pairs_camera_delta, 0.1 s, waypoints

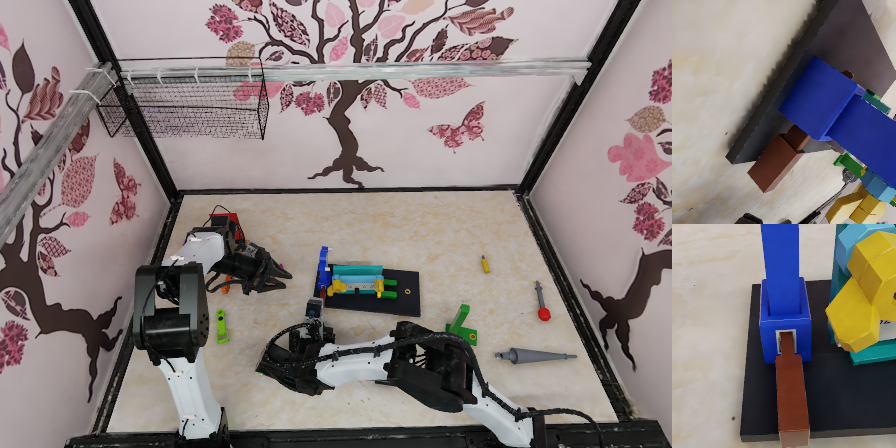R -45 229 919, 12 -50 86, 99 12 -6, 2. L -130 139 929, 79 35 51, 52 -82 -24, 23. Camera 894, 0 -64 -77

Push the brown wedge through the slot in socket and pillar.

R: position x=+4 y=-1 z=+13 rotation rx=-0.6 ry=+2.2 rz=-0.9 grip=-1 | L: position x=+0 y=-2 z=-1 rotation rx=+0.5 ry=-0.2 rz=-0.2 grip=-1
